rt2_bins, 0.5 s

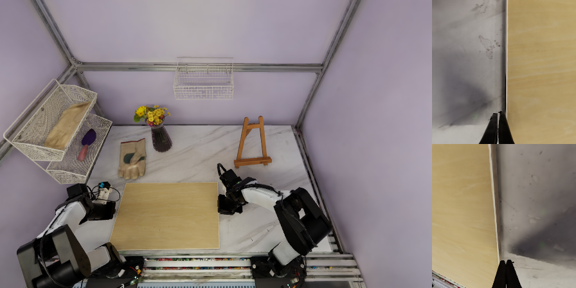R 207 -101 28, -3 35 -94, -1 -94 -35, 0. L 208 373 33, 34 -12 -93, -1 -99 13, 0. Camera -120 -61 902, 63 -1 -78, -1 -100 1

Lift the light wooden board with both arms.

0 128 128 119 128 128 128 255 128 128 119 128 129 128 255
